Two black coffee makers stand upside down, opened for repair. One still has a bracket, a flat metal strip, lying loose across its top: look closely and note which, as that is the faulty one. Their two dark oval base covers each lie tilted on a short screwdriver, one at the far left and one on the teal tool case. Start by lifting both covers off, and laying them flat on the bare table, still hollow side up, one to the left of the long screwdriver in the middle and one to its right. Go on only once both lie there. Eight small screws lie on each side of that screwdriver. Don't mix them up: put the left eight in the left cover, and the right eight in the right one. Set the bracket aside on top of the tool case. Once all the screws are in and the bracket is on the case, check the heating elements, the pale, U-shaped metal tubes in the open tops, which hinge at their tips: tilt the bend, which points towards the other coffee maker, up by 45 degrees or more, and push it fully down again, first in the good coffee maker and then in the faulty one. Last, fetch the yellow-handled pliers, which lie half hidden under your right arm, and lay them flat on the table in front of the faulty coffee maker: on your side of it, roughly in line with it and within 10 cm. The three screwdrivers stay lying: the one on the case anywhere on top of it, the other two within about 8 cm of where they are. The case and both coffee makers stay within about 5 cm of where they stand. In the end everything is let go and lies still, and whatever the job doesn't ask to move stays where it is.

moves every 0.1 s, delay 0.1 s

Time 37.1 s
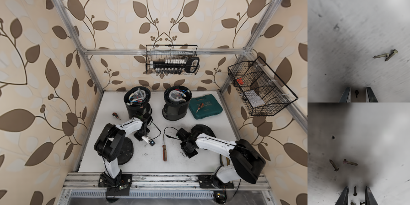C552 R551727313500600500546500411016 L476727339499600500432500427017

R498501500500499501492 L500500500500502499492
R498501500500499501493 L500500500500502499493
R498501500500499501495 L500500499500501499495
R498501500500499501495 L500500499499501500495
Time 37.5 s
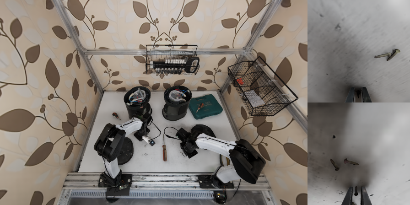C552 R551728313500600500547500412005 L476727339500600501431500428005

R499501500500499501495 L500500499499500500495
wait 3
R499501500500499501506 L500500499499500500506
hold
hold
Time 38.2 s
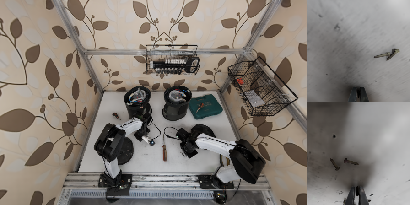C552 R551728313500600500547500412003 L476727339500600500430500428004

hold
R500489499 L500489499499499500500
R500477499499498500500 L500478499499498500500
R516467507500488501500 L487468492500488500500
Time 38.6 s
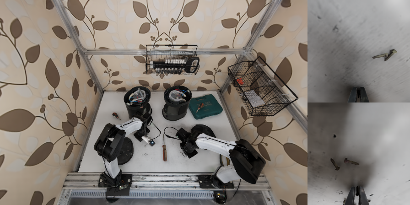C552 R551727313500600499548499412003 L476726338499600498430498428004

R533459516501479501500 L473461486502478500500
R554466523501471500500 L456468475503470500500
R565477524500466499500 L446478466502466500500
R568489522499461498500 L443494462501465501500
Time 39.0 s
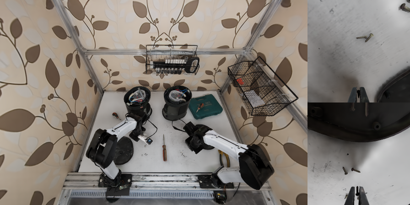C552 R564719320498600500562501421003 L465718333500600499449499414004

R567493523500457498500 L445501464501466501500
R547504517501460499500 L463510477503471500500
R528514512501464499500 L479517489504477500500
R511516508501474499500 L493518501505486500500
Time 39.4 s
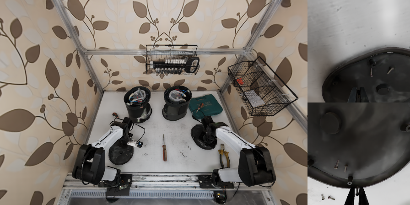C552 R582722325499600498583500444003 L450721321500600495478495402004

R505515506502484499500 L499515508506491500500
R503506507503492499514 L501508512506495500514
R503500508503497499512 L501504511506496500513
R503497507503499499508 L500501509505497500509
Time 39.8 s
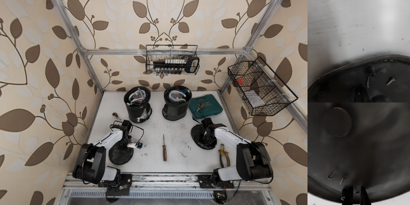C552 R582726325499600498590500457016 L450725321500600496484496401016

R504496505 L500500507505498500500
R504496504 L499500506504498500500
R504496503 L499500505504498500500
R503488503501496499500 L500487504503494501500
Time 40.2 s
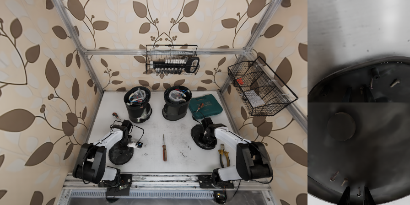C552 R582726326499600499590501457016 L450725322500600497485497401016

R502479502501491499500 L502475503503490501500
R489470499501483499500 L521469496503482501500
R478463495502476500500 L539467489502476501500
R464472488501471500500 L555478478500471501509
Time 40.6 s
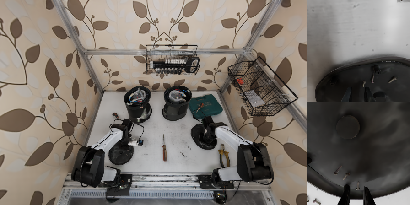C552 R578720326499600501596501473016 L459718321501600500498500400018

R456483482499470500500 L558488474499465501509
R454497480498470499506 L559496474499460501508
R455503483499472500506 L560501477500458502500
R469512490500478500500 L545511487501463501500
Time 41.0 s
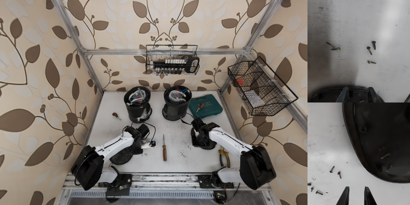C552 R565718320500600499600500503021 L476718311500600498522498402027

R482519496500484500500 L530519496502469500500
R493520500500492500500 L514519504503478499500
R496518501501495500500 L508518505503487499500
R496510502502497501500 L505511504503493499500
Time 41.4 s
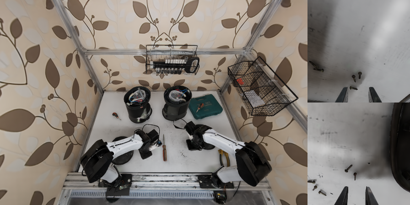C552 R561724318501600498599500515021 L482723309499600497545498411027

R496505502 L505505504503497499500
R497501502 L505501504
R497501501 L503501503
L502501502
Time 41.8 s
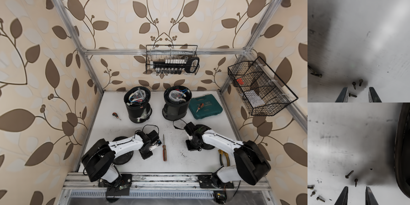C552 R561725319500600500599500517021 L483724310500600498548498412027

L502501502
hold
hold
hold
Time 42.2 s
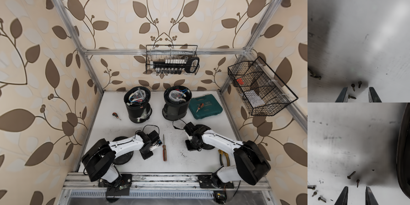C552 R560725319499600500598500517021 L483725310501600499547499412027

hold
hold
hold
R501503500499502500500 L499503501
R501507501499503500500 L498506501501499501500
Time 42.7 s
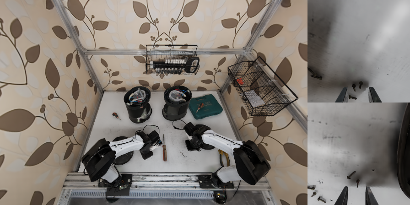C552 R560725319500600500598500517021 L483725310500600499547499412027

R501508501500503500500 L498508500
R501507502500503500500 L497508500
R500504503501503501500 L498506500
R500502504501503501500 L499504500
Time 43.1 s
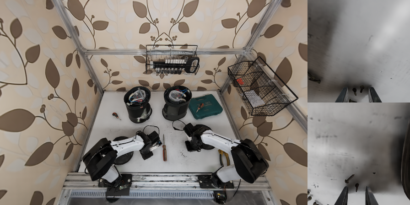C552 R560727318501600498598500517021 L483727310499600500548500412027

R500502502501503501495 L499502500500500500495
R501501502500503500495 L499501499499500500495
R501501502500503500492 L499501499499500500492
R501501502500503500492 L498501499499500500492
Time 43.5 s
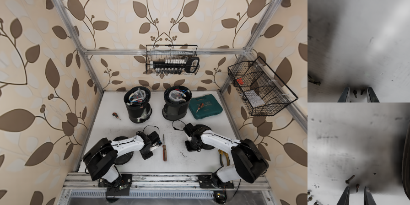C552 R560728319500600499599500517013 L483727310500600500548500412019

R501501501500502500493 L499501499499500500492
R501501500500501500495 L499501499500500500493
R501501500500501500495 L499501499500500500494
R501501499499501500495 L499501499500500500495
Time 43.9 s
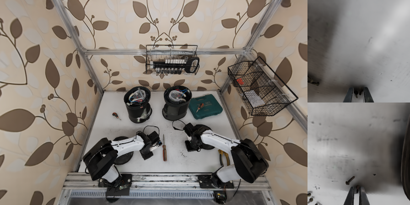C552 R560728319500600499599500516003 L483727310500600500548500412010

L498500500500500500495
L498501500500500501495
L499500500500500501495
R501501499499500500506 L499501500500500500495
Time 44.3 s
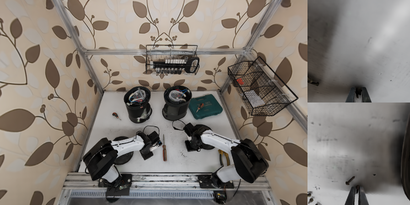C552 R560728319500600499599500516003 L483727310500600500548500412007

L499501500500500500506
L499501500
L499500500
R501486499 L499486500
R500472499 L500472500
R500472501 L500472500
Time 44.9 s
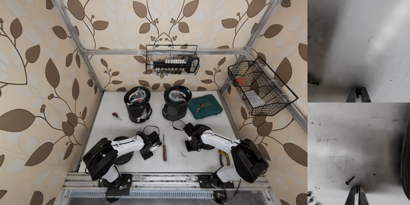C552 R561727318501600498599500515003 L482727309498600499548500412007

R498476503 L503475503
R499483501 L503483503
R499487500 L502488501
R498487502 L503489503
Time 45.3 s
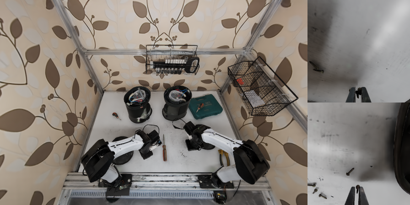C552 R561724319501600497599499515003 L482723309498600498548500412007

R497488503503500502500 L505489504
R497489504503500502500 L505490504
R497493503 L504492503
R498497501 L502496501
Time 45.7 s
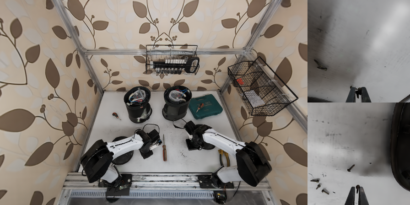C552 R560721319500600499599500515003 L483720310500600500548500412007

hold
hold
hold
hold
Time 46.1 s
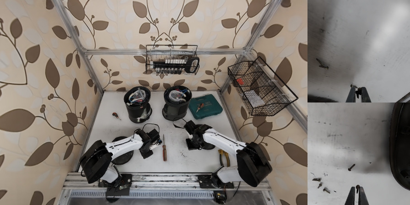C552 R560721319500600499599500515003 L483720310500600500548500412007

R506499508500501500500 L489499498500498500500
R512497516500503500500 L476498497500496500500
R524494530500510500500 L453496492500487500500
R532494539499515500500 L434497486498479501500
R536499542498518499500 L425499482497473502500
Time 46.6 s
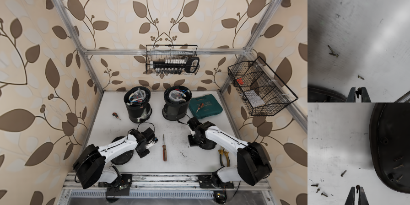C552 R567718328499600502600501502003 L472717311502600503559501419007

R537503542497518499500 L424501481496472503500
R525514527497515499500 L445515482496477503500
R515524515497512500500 L465527484495483502500
R505526503498506500500 L486530487495493502500
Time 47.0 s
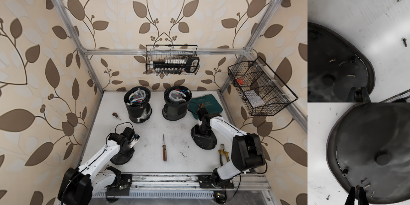C552 R577719340500600500598500481003 L452719307500600502581501441007

R500526500499503500500 L495525495497497500500
R499520499499501500514 L501515501500499500514
R500515499499501500513 L501510502501500499509
R500512499499500500509 L501508500500500500505
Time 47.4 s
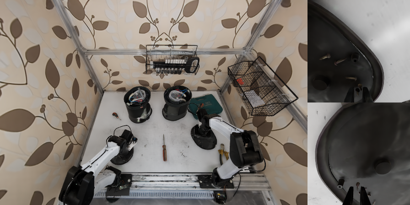C552 R577722340500600500598501479015 L451723306499600501582501443018

R500511497 L500508497
R500511496 L499507497
R501511495497500500500 L499507496
R501509496 L499506496
